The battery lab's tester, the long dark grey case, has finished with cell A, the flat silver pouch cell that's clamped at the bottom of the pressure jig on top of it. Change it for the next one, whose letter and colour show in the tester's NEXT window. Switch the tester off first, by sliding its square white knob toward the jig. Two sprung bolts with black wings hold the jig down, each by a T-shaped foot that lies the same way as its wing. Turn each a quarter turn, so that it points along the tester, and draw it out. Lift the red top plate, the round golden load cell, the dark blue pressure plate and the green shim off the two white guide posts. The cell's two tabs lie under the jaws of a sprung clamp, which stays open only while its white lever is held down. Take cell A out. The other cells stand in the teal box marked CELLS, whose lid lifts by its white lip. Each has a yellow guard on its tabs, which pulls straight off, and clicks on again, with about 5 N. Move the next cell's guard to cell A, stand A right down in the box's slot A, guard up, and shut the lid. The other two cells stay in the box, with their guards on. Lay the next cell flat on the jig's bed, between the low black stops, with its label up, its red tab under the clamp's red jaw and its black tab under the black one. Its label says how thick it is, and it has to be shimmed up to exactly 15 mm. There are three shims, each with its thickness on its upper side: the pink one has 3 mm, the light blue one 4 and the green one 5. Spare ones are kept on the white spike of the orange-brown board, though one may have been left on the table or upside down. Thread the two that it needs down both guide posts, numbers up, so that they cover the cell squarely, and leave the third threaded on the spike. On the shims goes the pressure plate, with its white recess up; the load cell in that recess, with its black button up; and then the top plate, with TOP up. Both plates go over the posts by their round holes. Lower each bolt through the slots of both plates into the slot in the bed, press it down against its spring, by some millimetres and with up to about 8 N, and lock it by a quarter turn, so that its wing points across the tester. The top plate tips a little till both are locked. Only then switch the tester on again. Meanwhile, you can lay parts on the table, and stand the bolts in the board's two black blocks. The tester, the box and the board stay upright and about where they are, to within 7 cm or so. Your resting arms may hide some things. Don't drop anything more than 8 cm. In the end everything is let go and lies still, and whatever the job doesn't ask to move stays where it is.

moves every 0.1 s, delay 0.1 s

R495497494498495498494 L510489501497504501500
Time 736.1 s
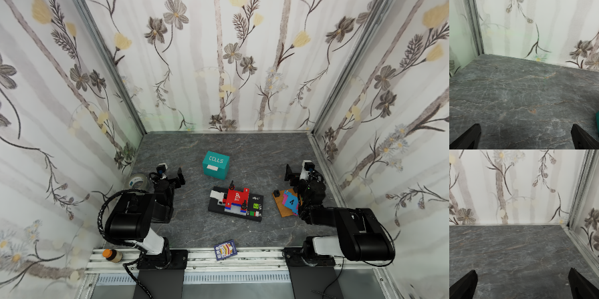C551 R589686376501508600600499499096 L430700377489521597598488514096

R489494487496489497494 L520478502493507502500
R486491483495486496500 L526469504492510503500
R482496480493484495493 L536471506490512504492
R478509479489482494493 L541491503484512505492
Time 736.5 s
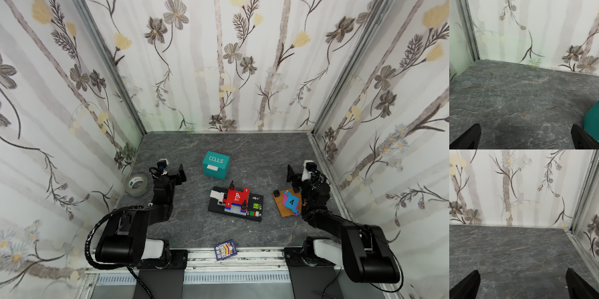C551 R587681372493508599600496508087 L435688379494521598599489509093

R477515480487482494500 L544505500481513506495
R477516479488482494494 L543504500482512506495
R477515478488481494494 L542498501485511506495
R478512478490482495500 L541493501487510506500
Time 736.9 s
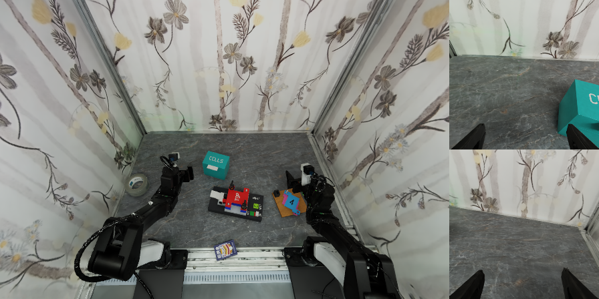C551 R582683366479517596597492522079 L448688380506536593600493497086

R477509478490481495493 L542493501488510506495
R476507478491481495493 L542498502487510506495
R477504479492481495500 L540501502487510506500
R477502478493481495494 L541503501487510506500
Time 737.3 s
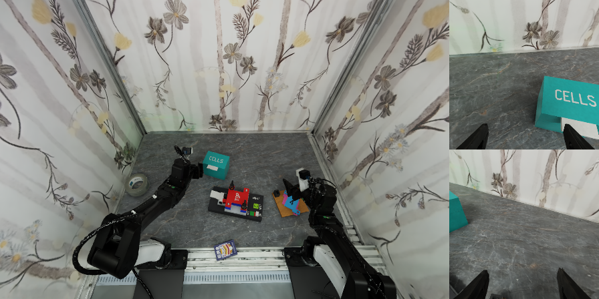C551 R575688358463528589591490541071 L464685381516547587599497484080

R477501477493481495494 L542503501488510506500
R478501478493482495500 L542503501489510505500
R476502475492479494493 L539513501489510505500
R473505472491477494493 L535522500489510504500
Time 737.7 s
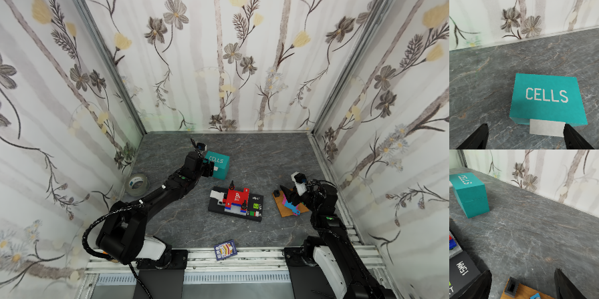C551 R570689353453535581583489554064 L476686383521556580597499475080

R478503477493481496500 L525519499492508503500
R476505474493480496494 L516510498495505501500
R473506471492478495494 L510497499499503500500
R469506467491475494490 L509491501
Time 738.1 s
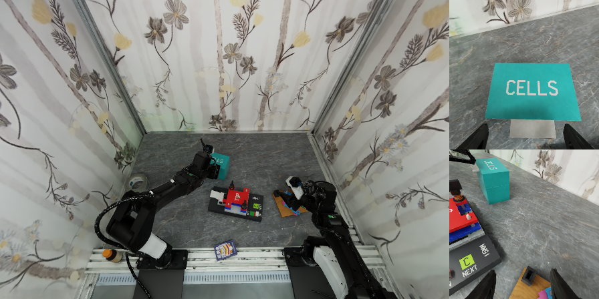C551 R564693345441546567570489570054 L481694382523564573595500470080

R469507466491473494493 L509491501
R470512466490473494495 L508492501
R470515466489474494500 L506494501
R472515469490475494500 L503497500
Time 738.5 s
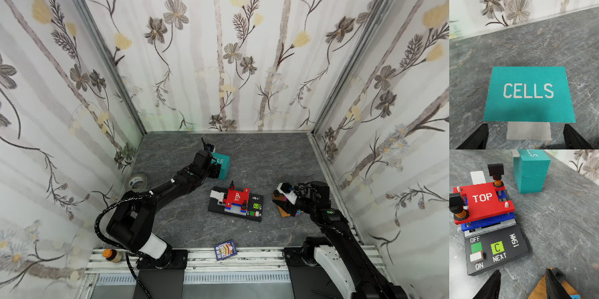C551 R555698337431556545550492586046 L483692383524563574595500469080

R476512475492478495500
R481509481493482496500
R485507487495486498500
R488505492497489499500
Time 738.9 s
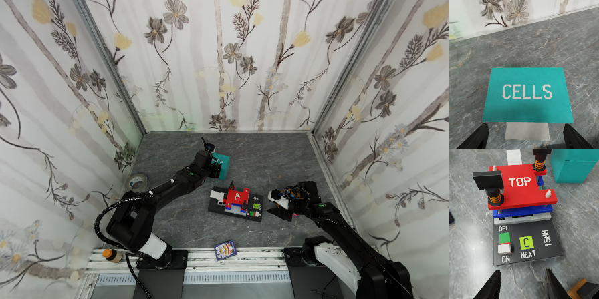C551 R549704331428564526533498594046 L483692382524564573595500469080

R490502496499492500500
R491500498499493501500
R491499499500494501500
R491500499500494501500
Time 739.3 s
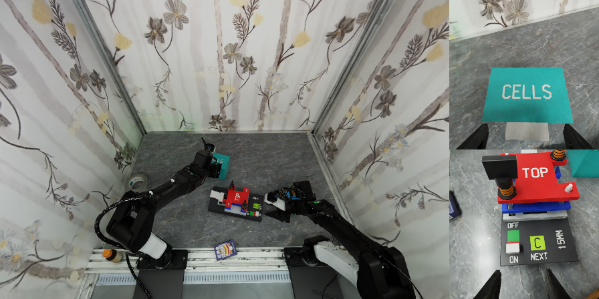C551 R547707329428566519526501597046 L483692382525564573595500468080

R491500499500494501500
R492500500499495501500
R494498500499497501500
R495495500500497502500
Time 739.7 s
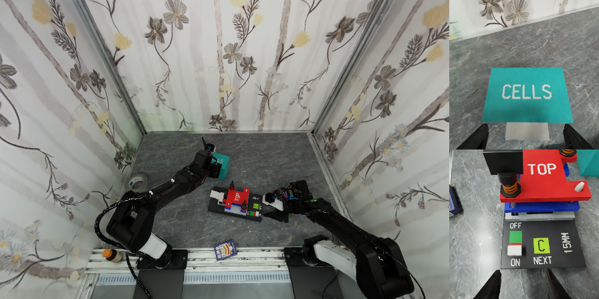C551 R546710329427567515522502598046 L483692382525564573595500468080

R496493500
R496494499
R496494499
R496494499
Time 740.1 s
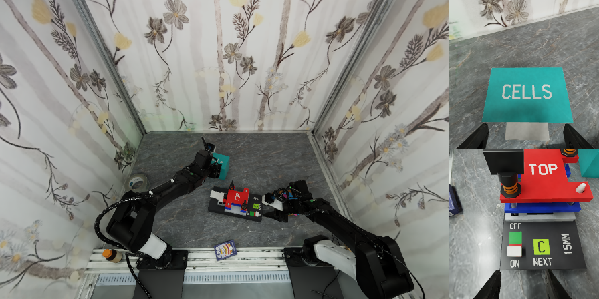C551 R545709329427567515521501598046 L483692382525564573595500468080

R497494499
R497495498
R498497497
R499500496
R499500497
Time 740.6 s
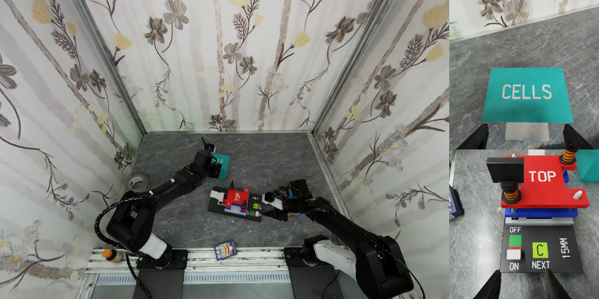C551 R545708329426566514520501598046 L483692382525564573595500468080

hold
hold
hold
hold
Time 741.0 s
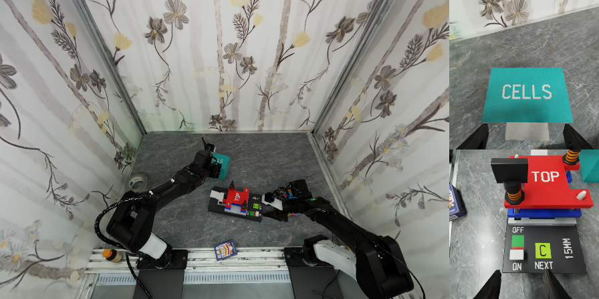C551 R545708328426566514519502598046 L483692382525564573595500468080

L502507501
L502513501501501499500
L503518501
L501519499
L499520497
L499518497500500499500
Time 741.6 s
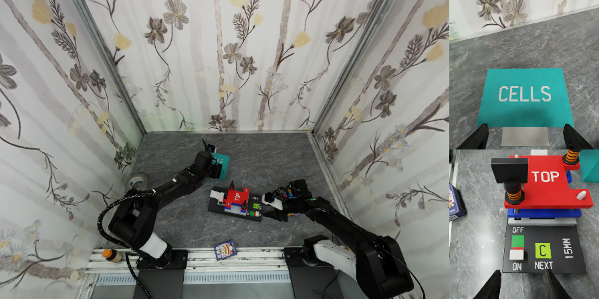C551 R545708328426566514519502598046 L484694383526562574595499468080

L499518497
L498519496
L498519496
L498519496
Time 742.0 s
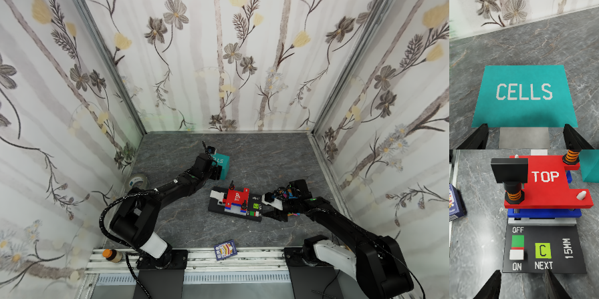C551 R545708328426566514519502598046 L484697383526561575595499467080

L498516496
L498514496
L498511496
L498511496
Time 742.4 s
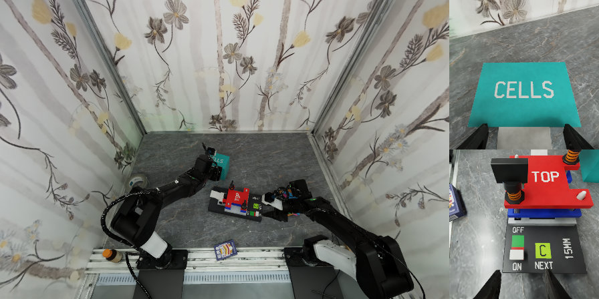C551 R544708328426566514519502598046 L484698383527561575595499467080

L497512495
L497512495
L497511496
L499506498498500500495
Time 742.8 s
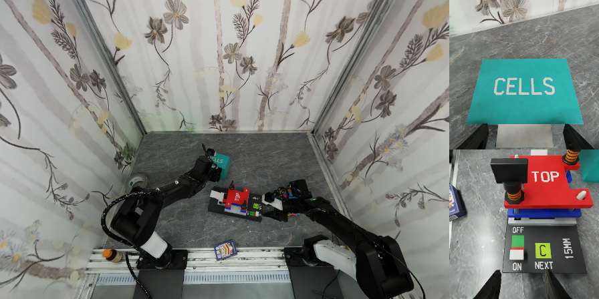C551 R544708328426566514520502598046 L484700382526562574595499467080

L500502500499500500495
L500500500500500500495
L499500500500499500495
L499500500500499500495
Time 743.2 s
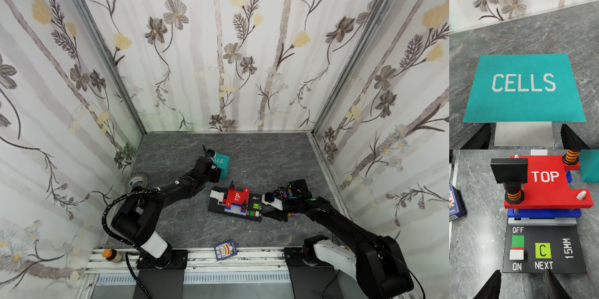C551 R544708328426566514520502598046 L484701382526562574594499467073

L499500500500499500495
L500500500500500500495
L500500500500500500495
L500500500500500500495
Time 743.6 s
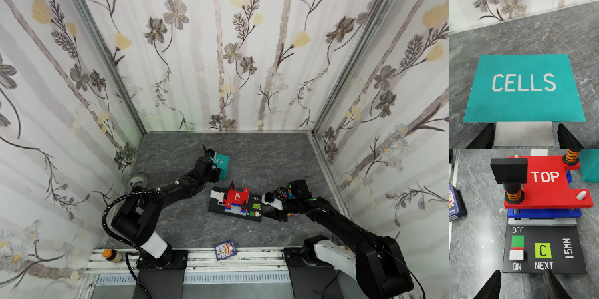C551 R544708328426566514520502598046 L484701382526562574594499467067

L500500500500500500495
L500500500500500500495
L500500500500500500495
L500500500500500500495
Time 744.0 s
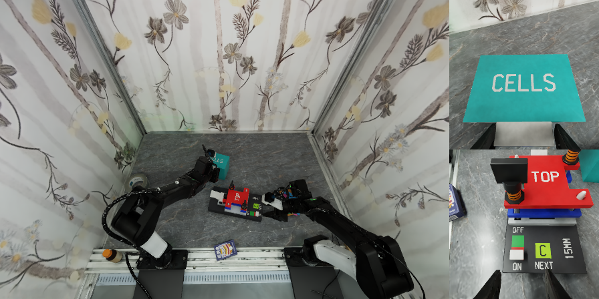C551 R544708328426566514520502598046 L484701382526562574594499467059

L500500500500500500495
L500500500500500500495
L501500499500501499495
L501500499500501499495
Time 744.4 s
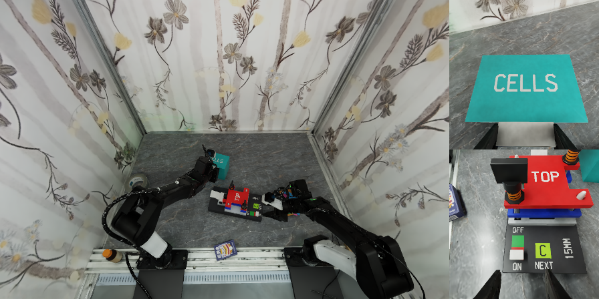C551 R544708328426566514520502598046 L483701382525562574595500468056

L501500499500501500495
L501500499499500500509
hold
hold
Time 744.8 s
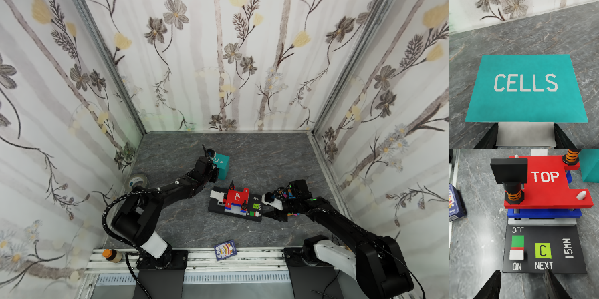C551 R544708328426566514520502598046 L483701382525562574595500468056

hold
R493508500
R488514500501501501500
R487517499
R491521498
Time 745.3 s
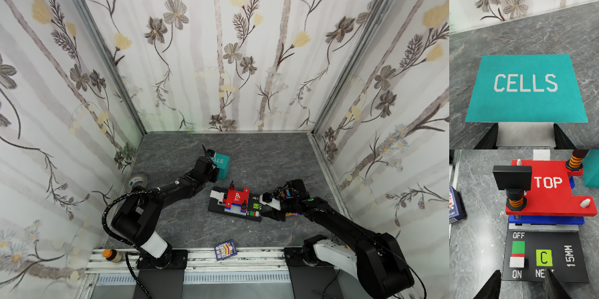C551 R541710328425565513517501598046 L483701382525562574595500468056

R493519500500503500500
R494517501
R496515500
R498512500
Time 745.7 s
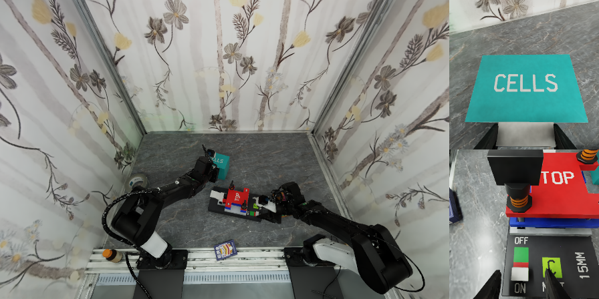C551 R538713328425565513518501598046 L483701382525562574595499468056

R500512498
R501514497
R501516495
R501516495
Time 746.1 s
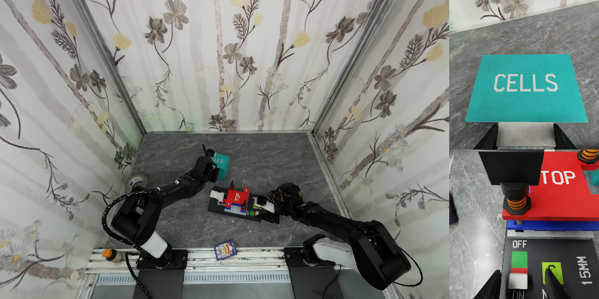C551 R537715329425564514519500598046 L483701382525563574595499468056

R502512496
R503509497
R504507497
R504508495
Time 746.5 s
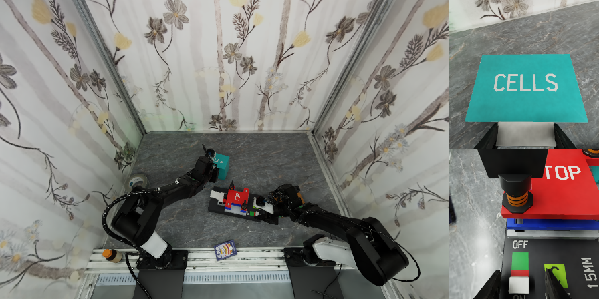C551 R536716329425564515519500598046 L483701382525563574595499468056

R504509495
R504507496
R502503498500501500494
R501501500500500501494
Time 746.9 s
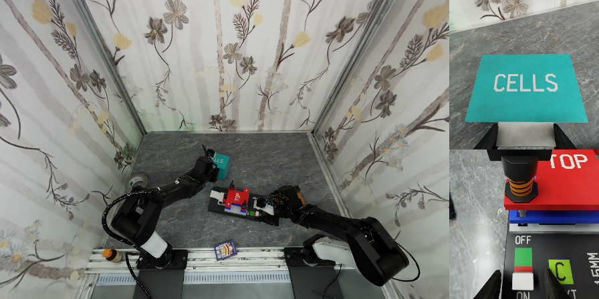C551 R537718327425565515520501598044 L483701382525563574595499468056

R500500500500500501488
R500499500500500501488
R499500499500500500488
R500500499500500500488
